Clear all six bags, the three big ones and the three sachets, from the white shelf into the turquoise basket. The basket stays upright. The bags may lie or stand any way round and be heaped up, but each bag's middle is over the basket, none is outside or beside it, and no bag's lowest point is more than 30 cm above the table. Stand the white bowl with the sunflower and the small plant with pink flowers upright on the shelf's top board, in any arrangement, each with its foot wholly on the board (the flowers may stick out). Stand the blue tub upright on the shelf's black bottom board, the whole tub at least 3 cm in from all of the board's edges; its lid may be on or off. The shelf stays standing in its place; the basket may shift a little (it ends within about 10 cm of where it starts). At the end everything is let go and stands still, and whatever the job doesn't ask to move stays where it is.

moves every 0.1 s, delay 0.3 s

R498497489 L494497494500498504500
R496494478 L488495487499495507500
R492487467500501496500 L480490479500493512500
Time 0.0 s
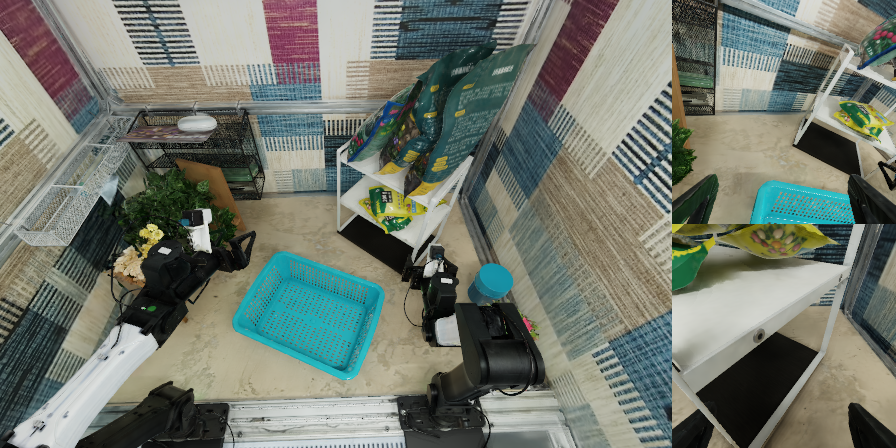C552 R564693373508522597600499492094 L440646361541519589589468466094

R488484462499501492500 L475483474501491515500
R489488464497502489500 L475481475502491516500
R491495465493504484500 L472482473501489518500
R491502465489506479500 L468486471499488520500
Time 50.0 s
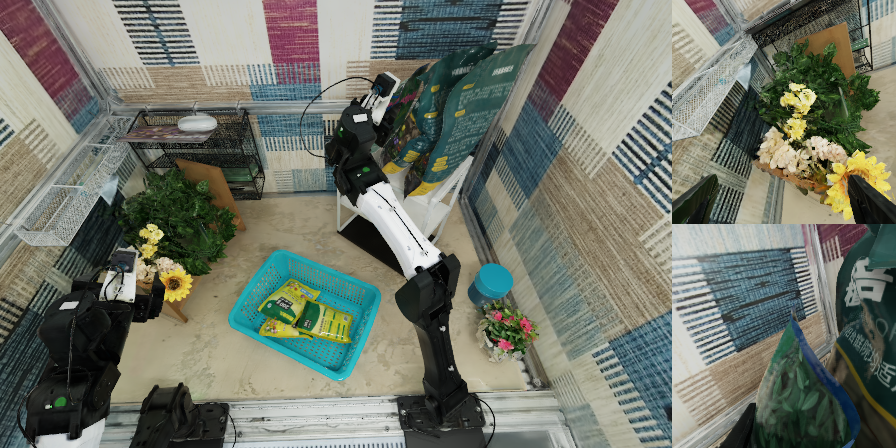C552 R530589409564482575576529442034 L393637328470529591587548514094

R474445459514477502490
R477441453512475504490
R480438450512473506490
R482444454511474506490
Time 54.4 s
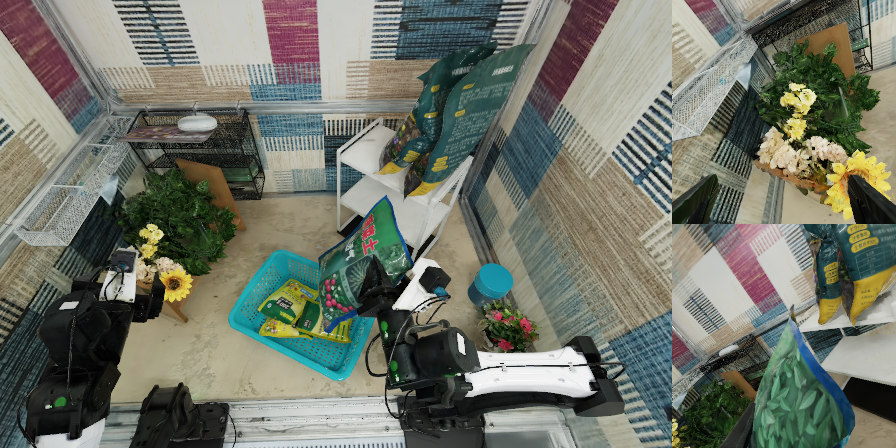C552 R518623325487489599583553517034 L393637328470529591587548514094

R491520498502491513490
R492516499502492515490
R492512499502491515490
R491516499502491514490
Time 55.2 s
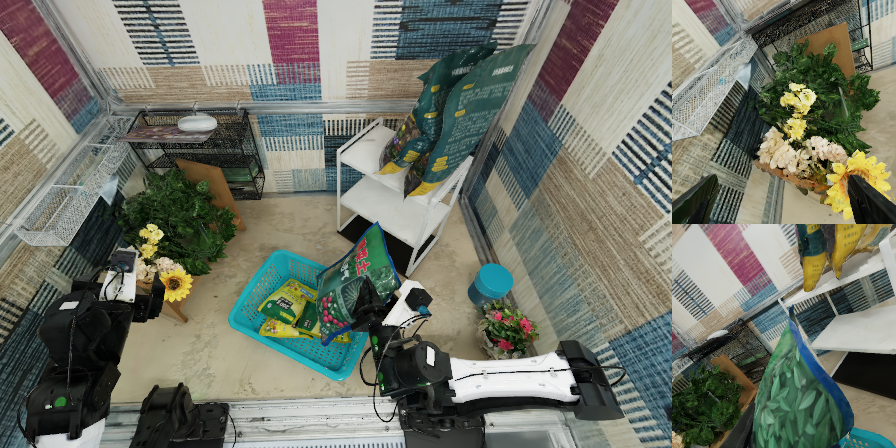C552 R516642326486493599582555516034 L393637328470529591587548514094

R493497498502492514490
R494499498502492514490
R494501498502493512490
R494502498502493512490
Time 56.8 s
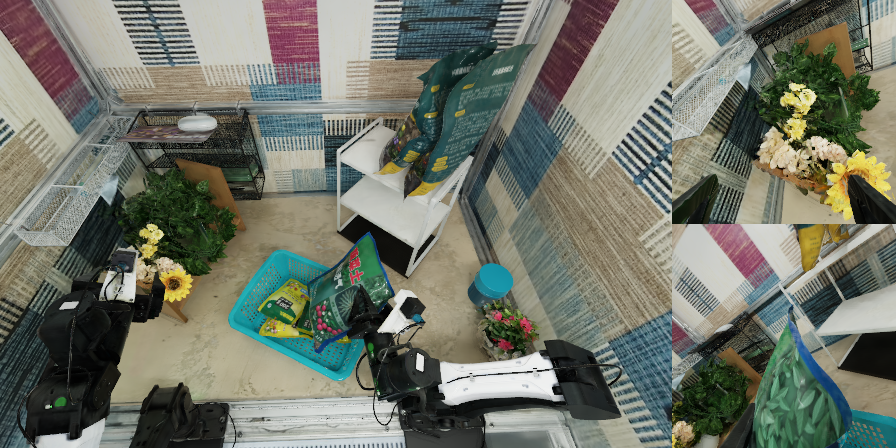C552 R514648326481490598575563521034 L393637328470529591587548514094

hold
hold
hold
R503508508499501498490
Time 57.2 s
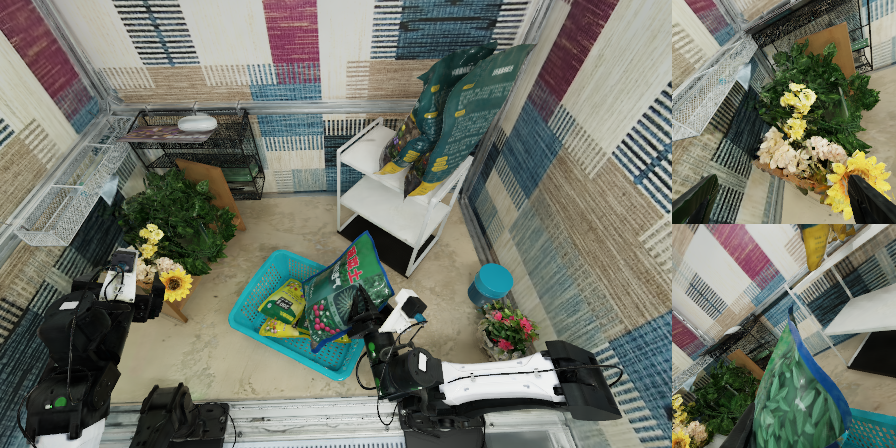C552 R513647326479489597573565523034 L393637328470529591587548514094

R504515516498502497490
R504529519497501496490
R500541517495499496490
R497549511494497497490
R496546507493497499490
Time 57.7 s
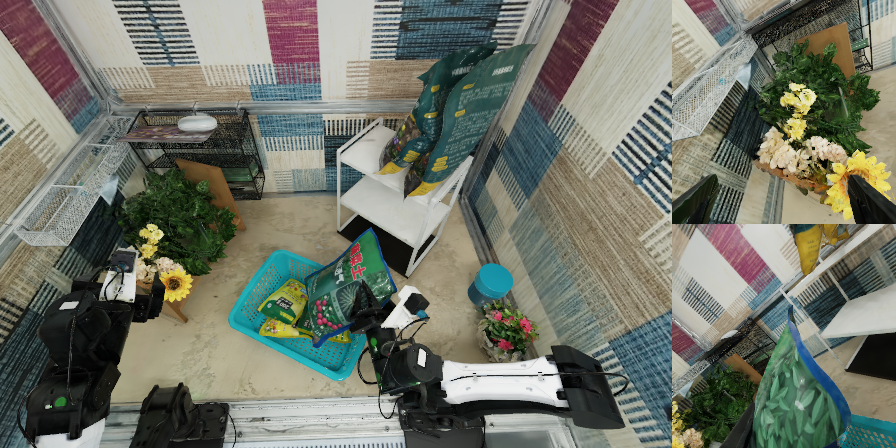C552 R516651331483490598573565519034 L393637328470529591587548514094

R497535504494498502490
R498525502494500504490
R500519500494502506490
R501517500494503505490
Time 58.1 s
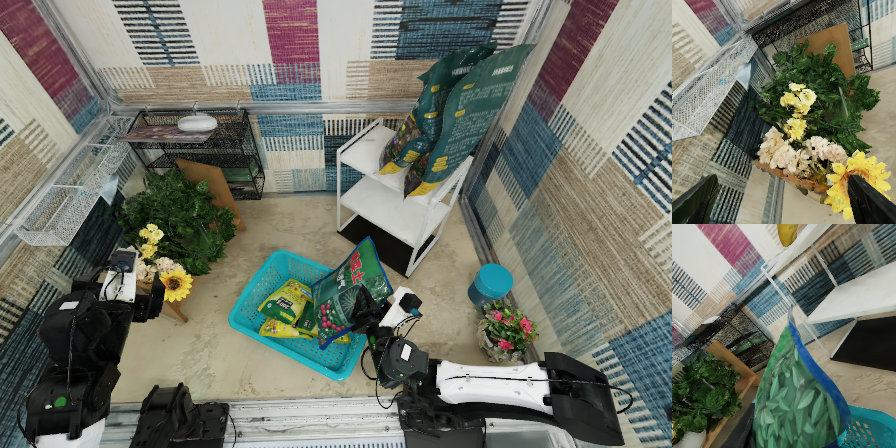C552 R515665333479496598576563519033 L393637328470529591587548514094

R503515500495504503490
R504514500496504502490
R505512499496504501490
R505512499496504501490
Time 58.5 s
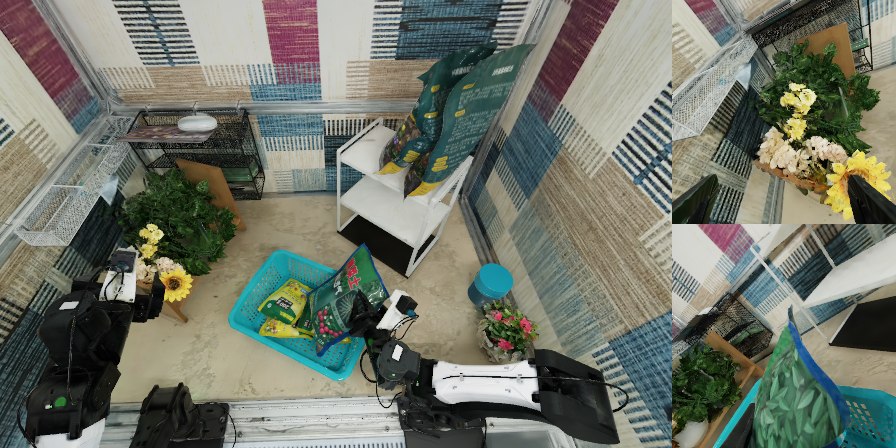C552 R514670333477501597572567516033 L393637328470529591587548514094

R504512498496504501490
R503513498496504500490
R502514497496504498490
R502512498497503497490
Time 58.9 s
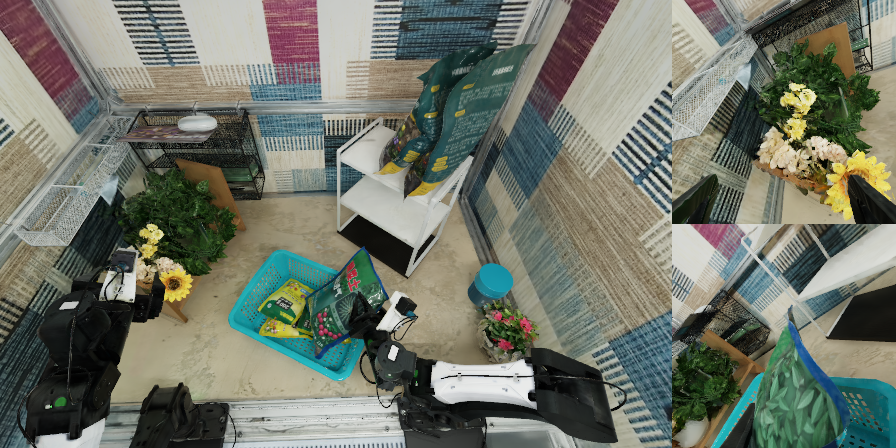C552 R514672333478503598570570513033 L393637328470529591587548514094

R502511498497503496490
R501509498498502495490
R501509498498502494490
R500508498499501494490
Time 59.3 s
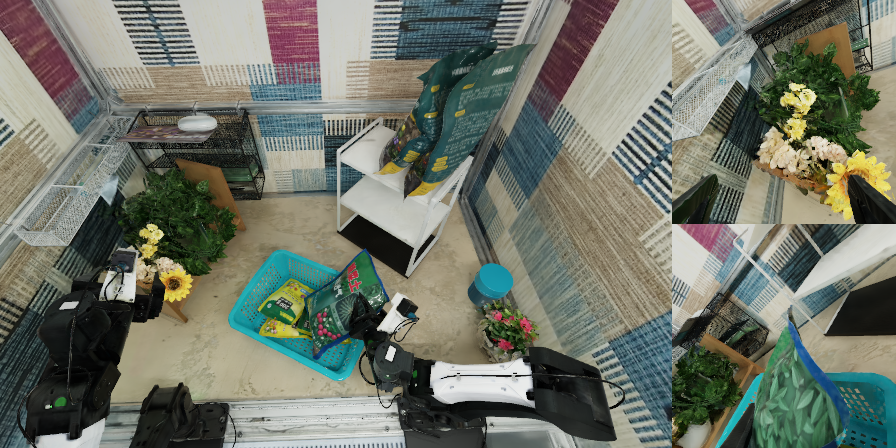C552 R515673333480504598568572511033 L393637328470529591587548514094

R500508498499501494490
R500507498499501494490
R500507499499501494490
R500507499499500494490
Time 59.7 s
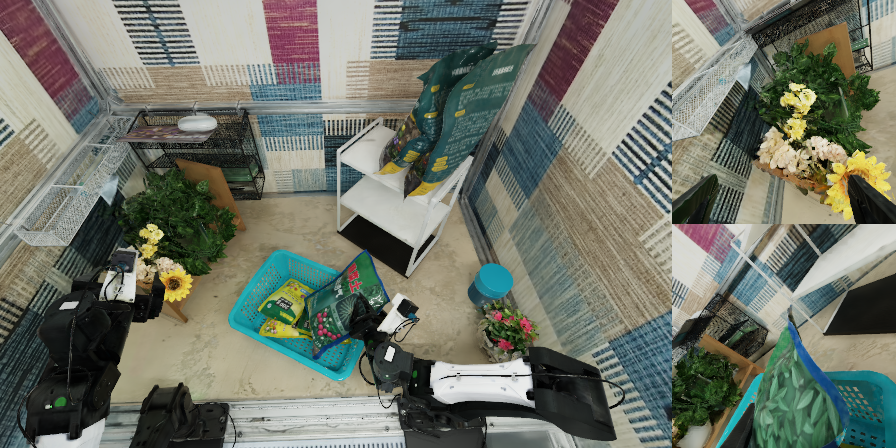C552 R515674333480505598568573510033 L393637328470529591587548514094

R500507500499500494490
R500506500499500494490
R500506500499500494490
R501506500499500495490
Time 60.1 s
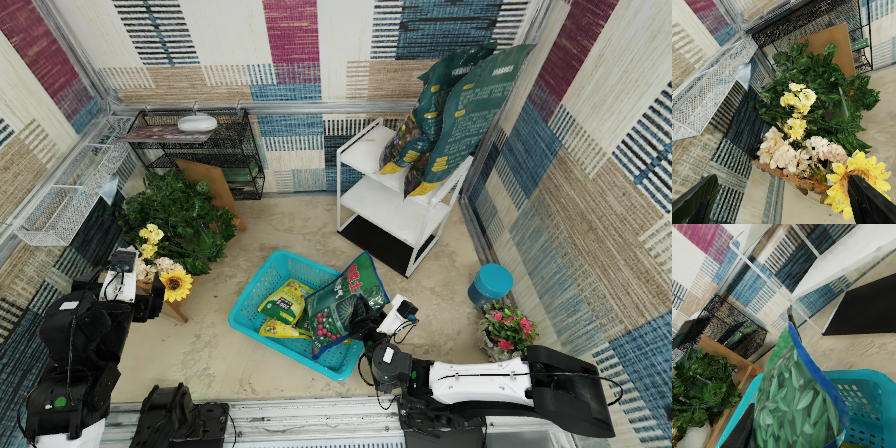C552 R515674332481505598568573509033 L393637328470529591587548514094

R501507500499500495490
R501507499499500495490
R501506499499500496490
R501505500500500496490
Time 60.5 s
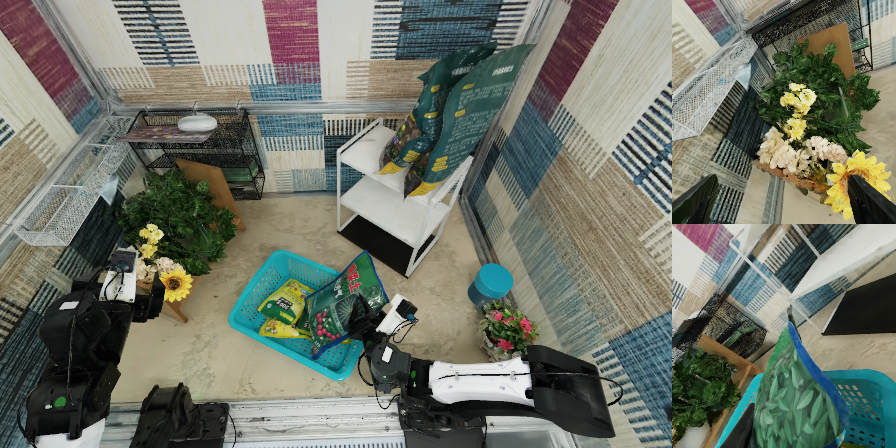C552 R514674332481505598568573509033 L393637328470529591587548514094

R501505500500500496490
R501505500500500497490
R502503500
R502503500
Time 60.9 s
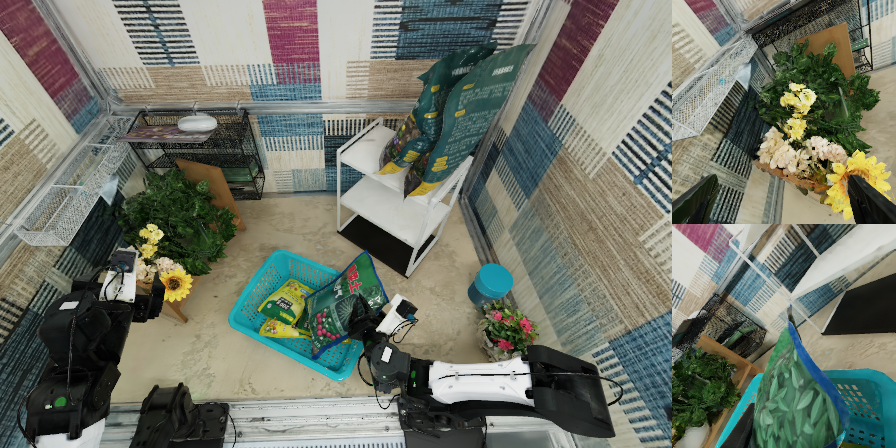C552 R514674332481505598568572509033 L393637328470529591587548514094

R502503499
R502503500
R502503500
R501503500
R501503500
R501503500
R501502500
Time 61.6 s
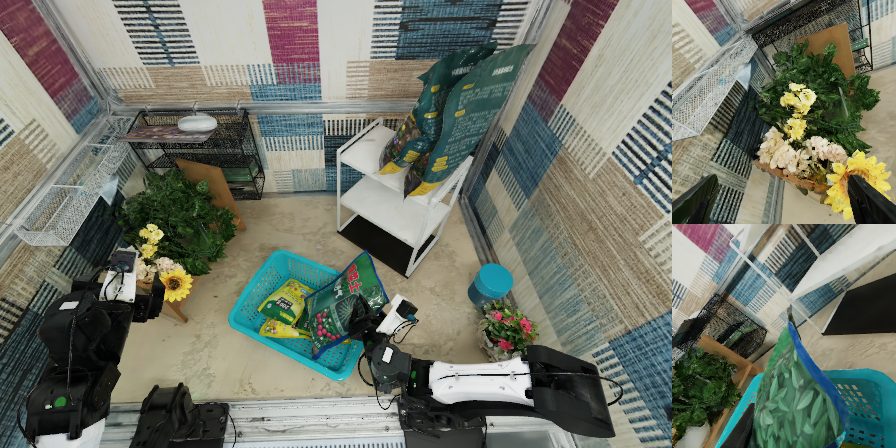C552 R514674332481505598568573510033 L393637328470529591587548514094

R501502500
R501502500
R501502500
R501502500
R501502500
R501502500
R501502500
R502502500500500498528
R502503499500500498528
R503503499499500498540
R499488499501500510520
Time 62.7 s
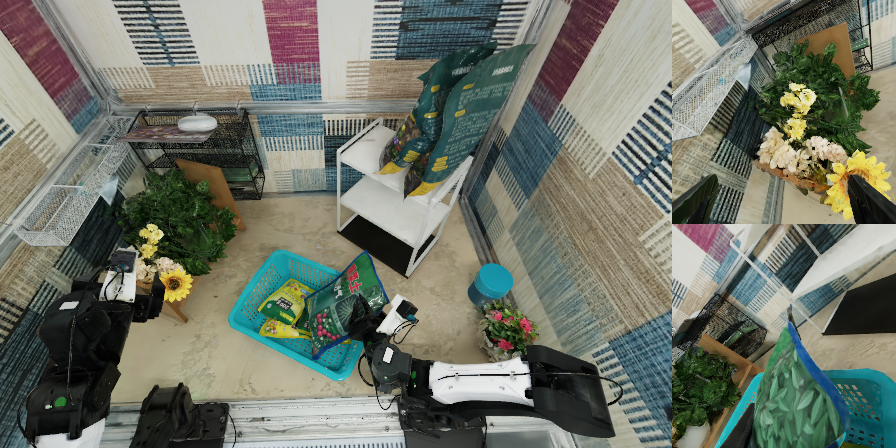C552 R515674332481505598569572510035 L393637328470529591587548514094

R498472500503501519522
R500465500504502523512
R511455499504503524506
R521446497504503524500
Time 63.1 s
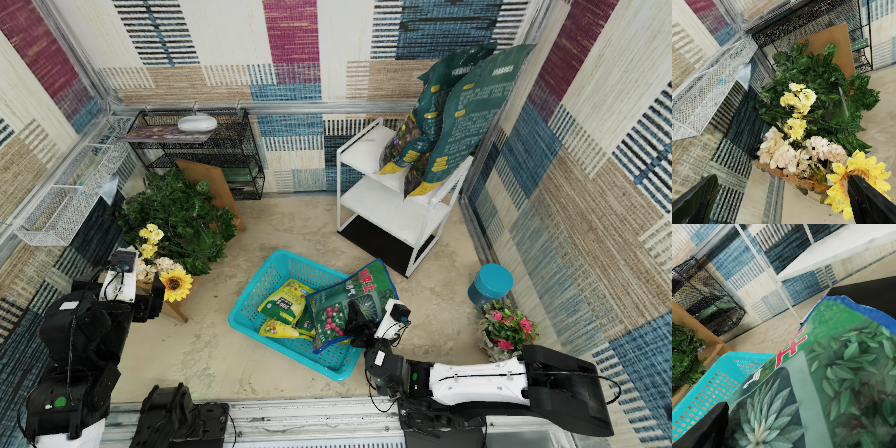C552 R516684331480514597584554509084 L393637328470529591587548514094

R531435496504504523500
R537432495503504519500
R529422501503505512500
R521416507504506506500
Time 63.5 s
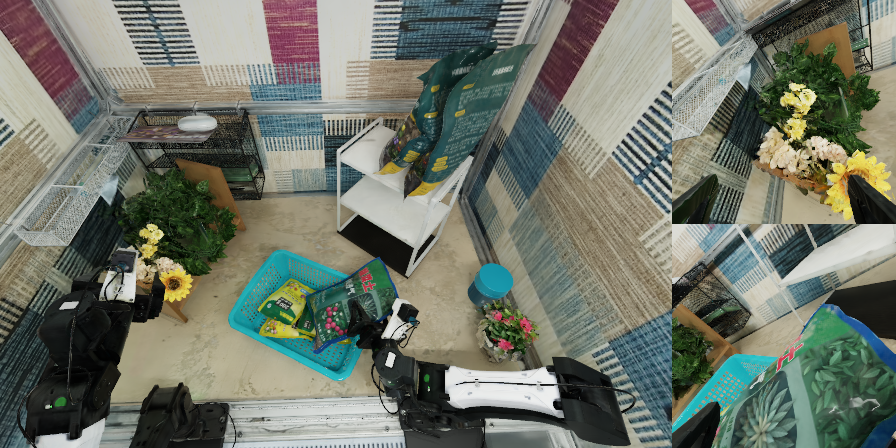C552 R521677329478511597580558512089 L393637328470529591587548514094

R511412513505506501500
R505410515506505500500
R501409516507503500500
R501430511506501506500
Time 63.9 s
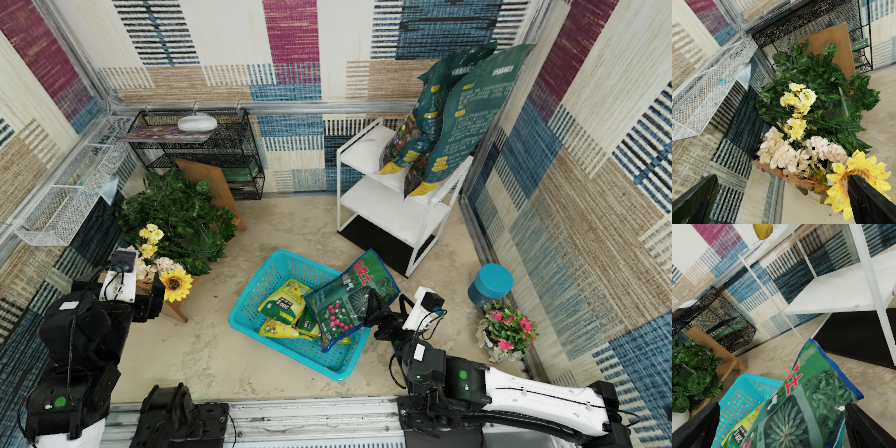C552 R528657330482510598584553511089 L393637328470529591587548514094

R502428510507501507500
R502422512508503506500
R503428511508503510500
R503421513509504510500
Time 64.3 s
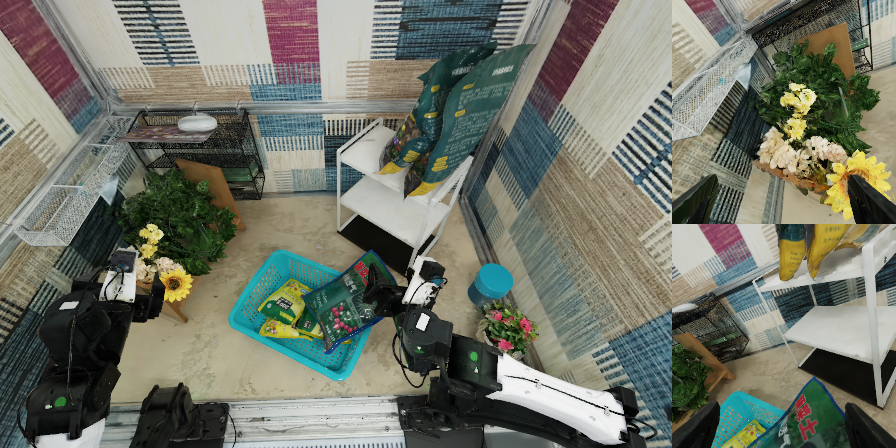C552 R527641334485511598592537510089 L393637328470529591587548514094

R506421517509508507500
R507427514509508511500
R506424518510510510500
R510433522510515508500
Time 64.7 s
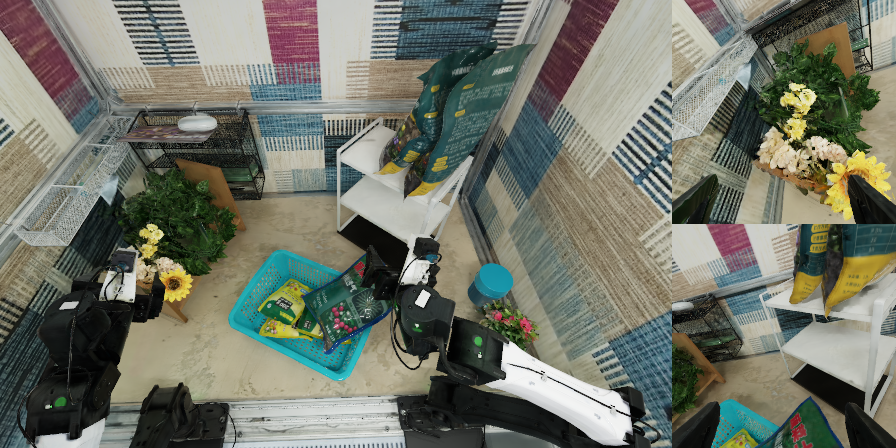C552 R526626338489511599597524508089 L393637328470529591587548514094

R514423528512521509500
R517426529513526512495
R518436528513527512495
R520441527514529514495
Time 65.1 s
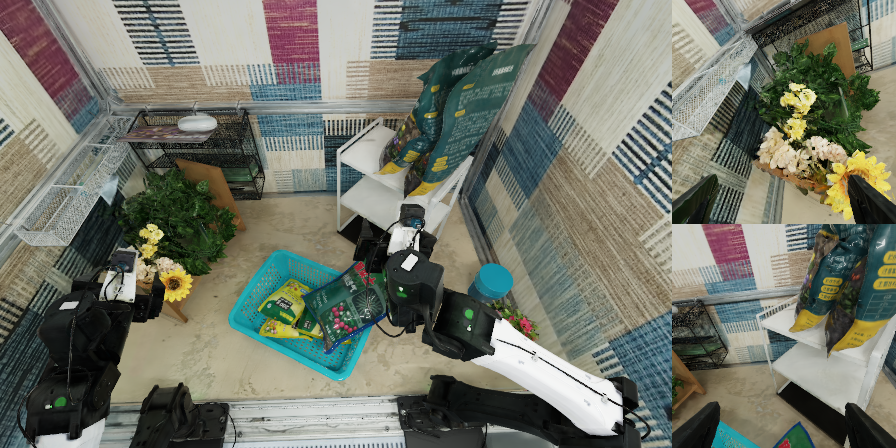C552 R523613347500510600599511499089 L393637328470529591587548514094

R523439525516530516500
R523437524517530516500
R523439523518530516500
R523441522518530515495
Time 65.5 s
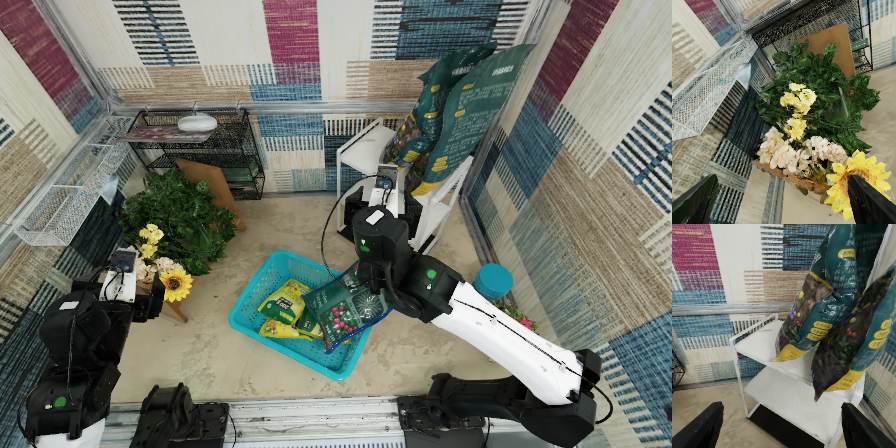C552 R522604360527506596596496473083 L393637328470529591587548514094

R523442521519529515495
R528447518519524517500
R533452513519519519500
R536455508520515520500
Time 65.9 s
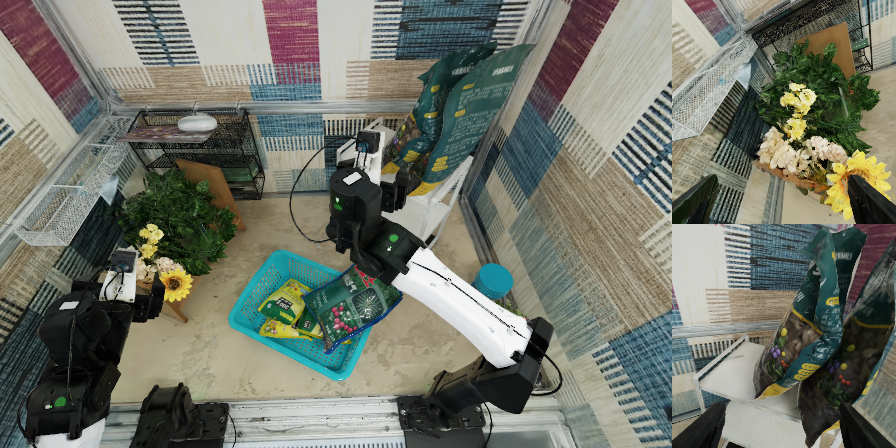C552 R522597370548499588587488452079 L393637328470529591587548514094

R532458503520511520500
R525466499520507519500
R521472499519504518500
R521475498519502518500
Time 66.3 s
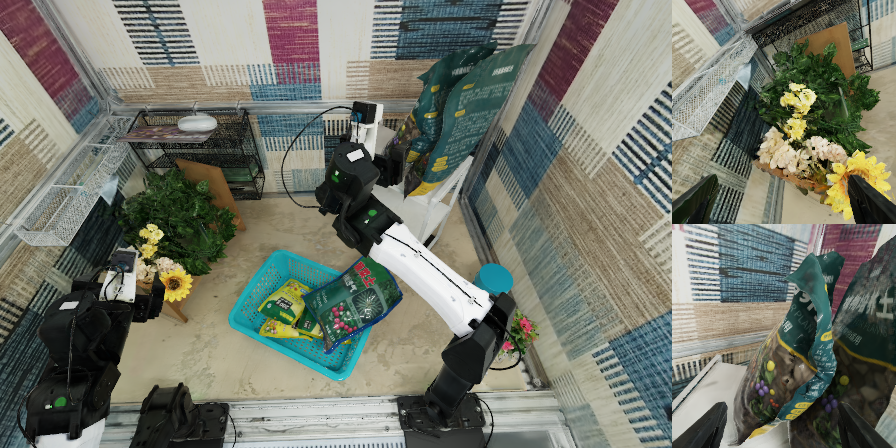C552 R527591378562496578578488438079 L393637328470529591587548514094

R521474498519502519500
R519474499519501519500
R517475500519500518500
R516478502518499517500
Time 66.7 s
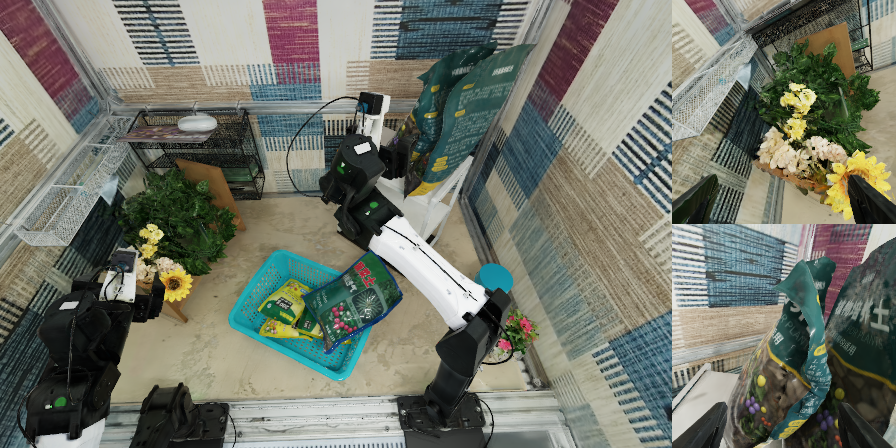C552 R530590380565496576575487435079 L393637328470529591587548514094

R514479501518499517500
R512478499519499517500
R510477496519499517500
R510477495519500517500
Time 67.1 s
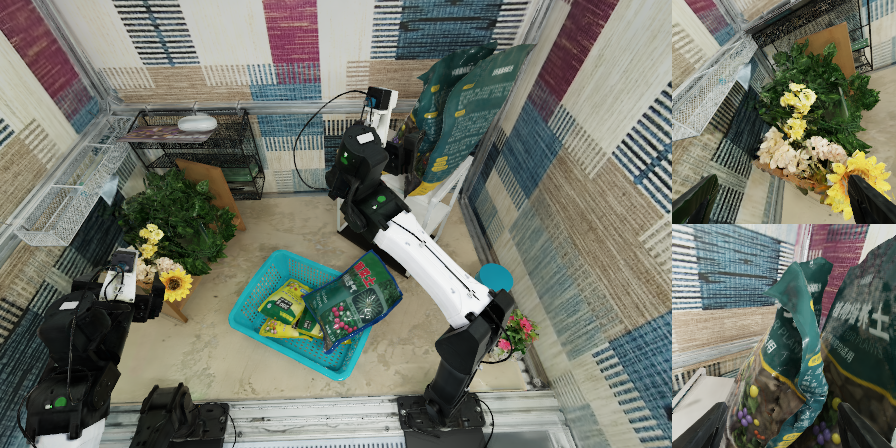C552 R533589382565496576575488435079 L393637328470529591587548514094

R510477495519500518500
R510476494520500518500
R510478494518500516500
R507483495515500514500
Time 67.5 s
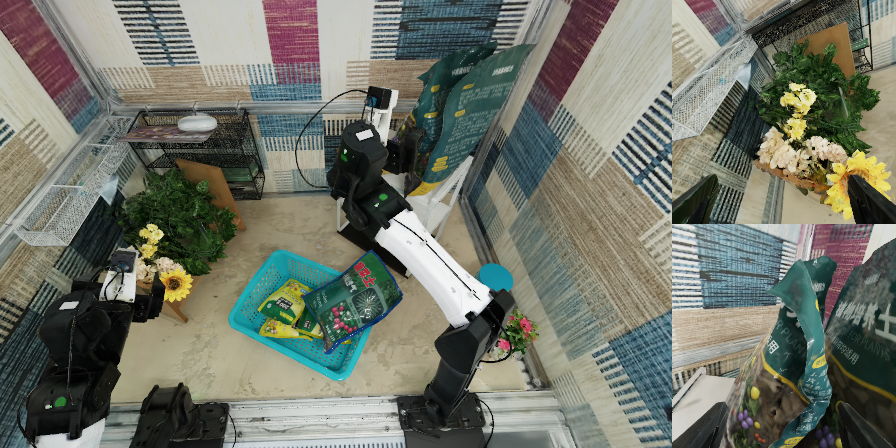C552 R533589382565496576575489435079 L393637328470529591587548514094

R505486495512500511500
R504488496510500508500
R503494497506500505500
R501498499503500502500
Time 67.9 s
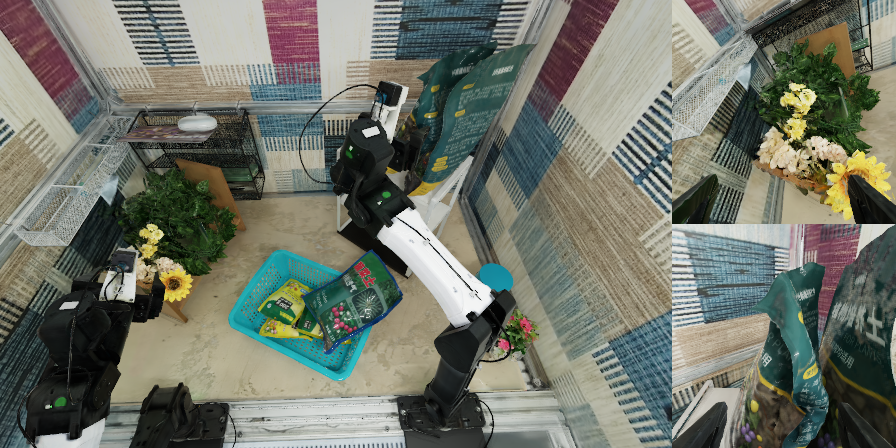C552 R535585382565495576576504435079 L393637328470529591587548514094

hold
hold
R500502500
hold
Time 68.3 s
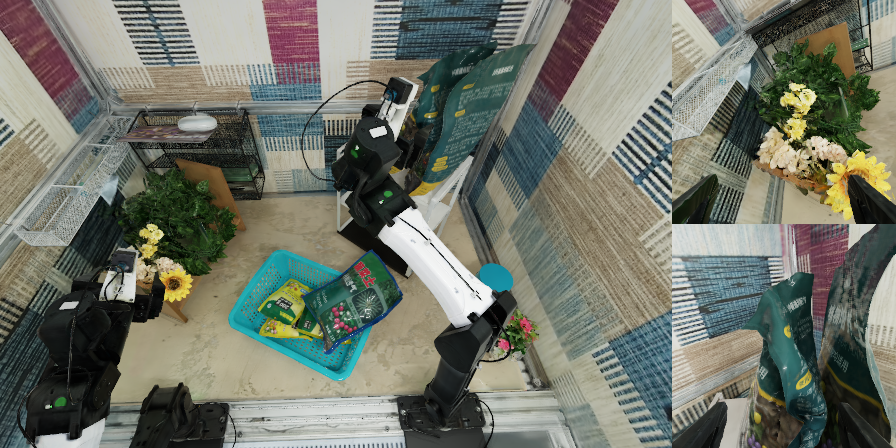C552 R535583381566493575575513435079 L393637328470529591587548514094

hold
hold
R501499499
R501499499
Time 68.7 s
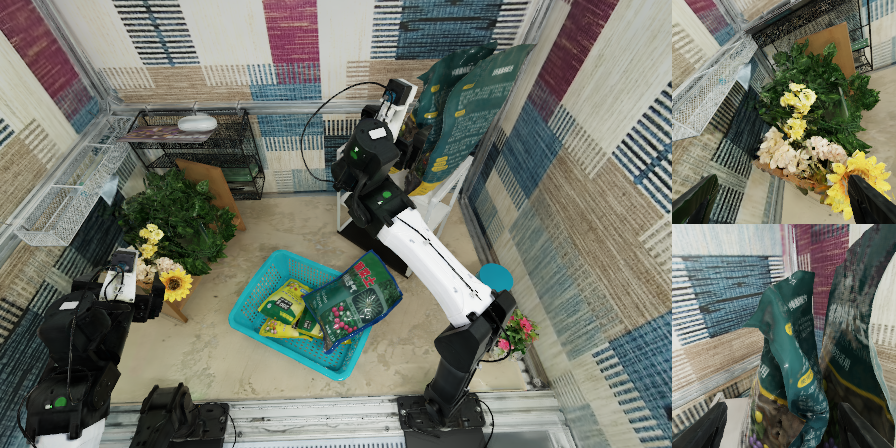C552 R535584381566493575575512435079 L393637328470529591587548514094

R501499499
R509496507
R516493515
R524491524
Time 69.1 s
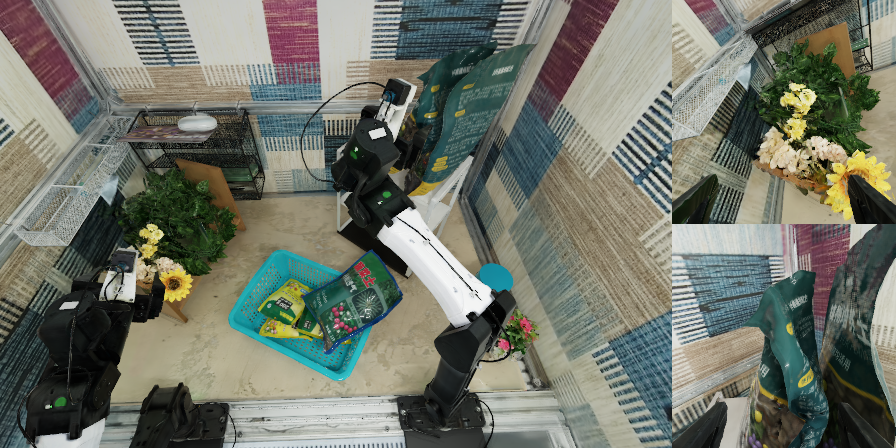C552 R535584381565493575575511435079 L393637328470529591587548514094

R520495530
R509506530
R504513531496498498500
R503514528496498499500
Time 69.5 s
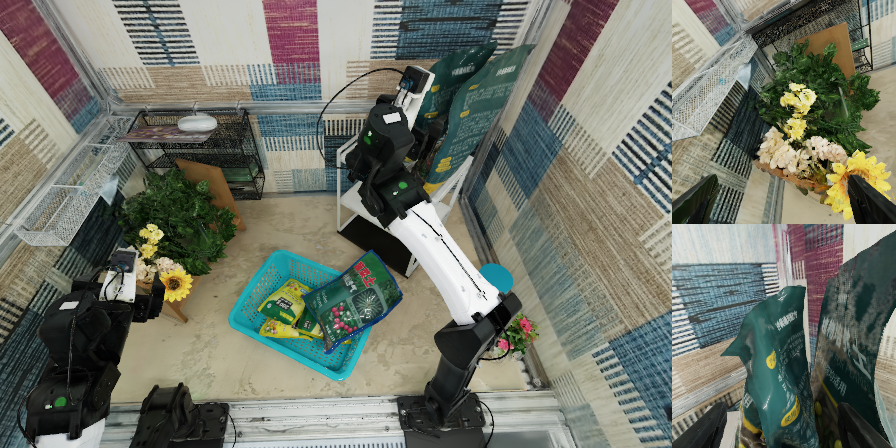C552 R544578384567492574574514434079 L393637328470529591587548514094

R504510525
R503508521
R500508516
R500509515
